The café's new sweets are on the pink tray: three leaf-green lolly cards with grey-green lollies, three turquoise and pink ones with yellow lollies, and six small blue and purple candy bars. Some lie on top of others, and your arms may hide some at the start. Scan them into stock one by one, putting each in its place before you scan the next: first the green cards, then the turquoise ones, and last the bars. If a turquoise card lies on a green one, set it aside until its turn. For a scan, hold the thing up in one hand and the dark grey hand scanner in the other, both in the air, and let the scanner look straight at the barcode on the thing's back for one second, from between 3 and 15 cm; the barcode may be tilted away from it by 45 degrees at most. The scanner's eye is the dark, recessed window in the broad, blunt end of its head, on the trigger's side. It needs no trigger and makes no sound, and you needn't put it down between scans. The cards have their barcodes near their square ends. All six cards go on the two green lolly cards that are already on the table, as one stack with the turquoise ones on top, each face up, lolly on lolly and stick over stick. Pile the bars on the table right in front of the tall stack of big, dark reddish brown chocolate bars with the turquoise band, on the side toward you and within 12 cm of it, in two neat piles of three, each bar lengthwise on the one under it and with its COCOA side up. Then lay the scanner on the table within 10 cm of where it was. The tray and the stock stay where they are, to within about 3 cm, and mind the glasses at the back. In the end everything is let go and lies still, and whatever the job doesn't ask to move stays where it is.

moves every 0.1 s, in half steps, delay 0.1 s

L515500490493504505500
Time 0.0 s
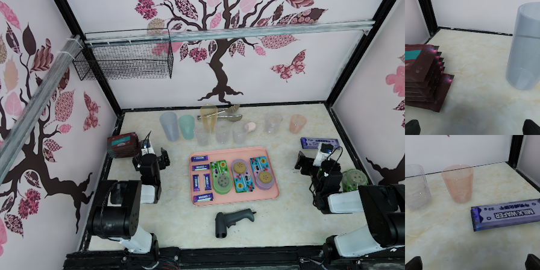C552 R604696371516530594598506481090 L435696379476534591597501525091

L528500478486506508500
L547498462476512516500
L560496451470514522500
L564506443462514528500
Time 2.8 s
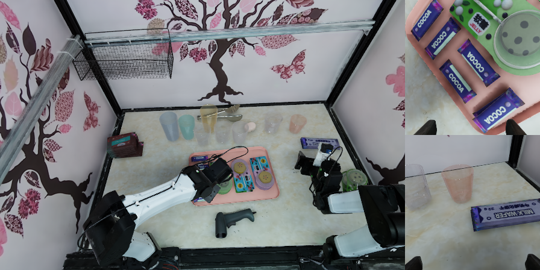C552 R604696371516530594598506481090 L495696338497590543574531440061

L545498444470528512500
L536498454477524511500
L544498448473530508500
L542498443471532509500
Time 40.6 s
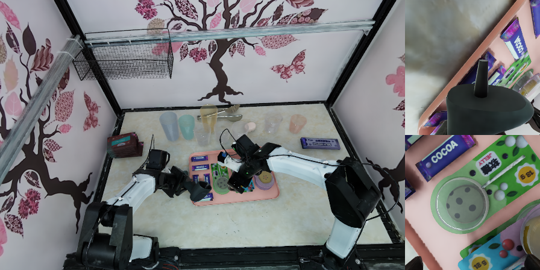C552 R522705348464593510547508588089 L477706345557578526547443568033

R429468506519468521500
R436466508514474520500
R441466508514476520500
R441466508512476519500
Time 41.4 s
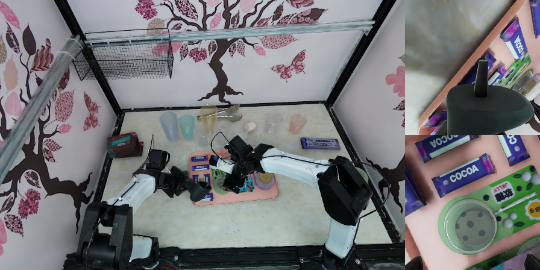C552 R515705348462592511532502595089 L477706345557578526547443568033

R454466503507486519500
R456466502505488519500
R456466502505488519500
R456468502505488519500
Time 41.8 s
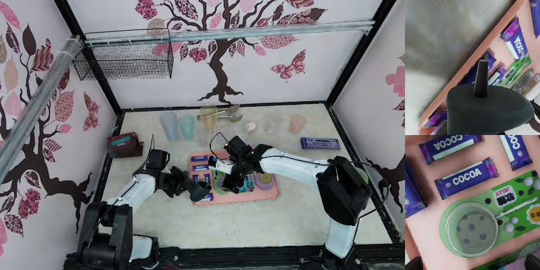C552 R514705349460591511530501595089 L477706345557578526547443568033

R462470502505490517500
R475480501502492512500
R487490499500496506500
R496496500
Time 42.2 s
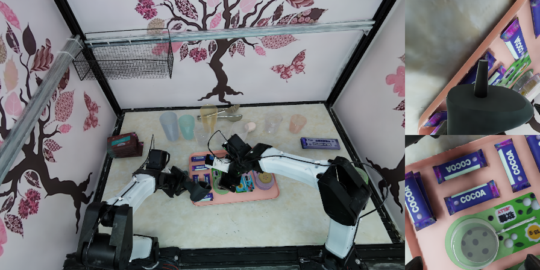C552 R509701349453588511525502597089 L477706345557578526547443568033

hold
hold
hold
R503520501
R503540501
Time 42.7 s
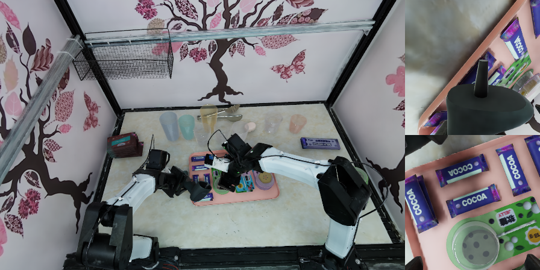C552 R509701349452587511525502597089 L477706345557578526547443568033

R504556500
R509566495
R510562494
R507548497
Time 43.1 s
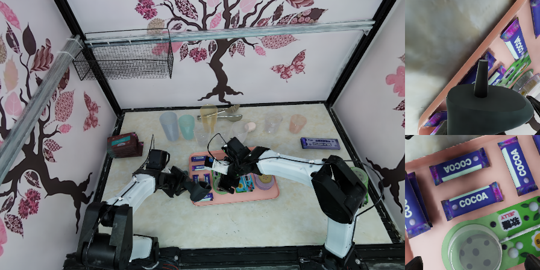C552 R509708349453588511525502597089 L477706345557578526547443568033

R504536499
R506532498
R507532497
R510536494
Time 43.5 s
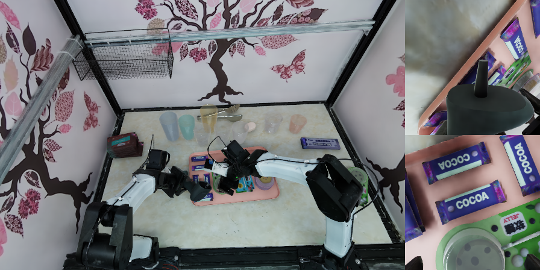C552 R508711350452587512525501597089 L477706345557578526547443568033

R510538494
R512536493
R510530494
R512522493
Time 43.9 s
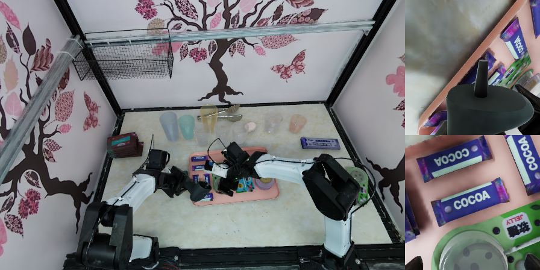C552 R508714350452587512525501597089 L477706345557578526547443568033

R512520491
R512520491
R513520490
R513518490
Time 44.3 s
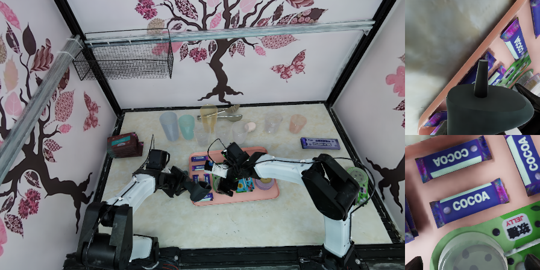C552 R508714350452587512525501597089 L477706345557578526547443568033

R512516491
R507510497
R504506499
R503504501
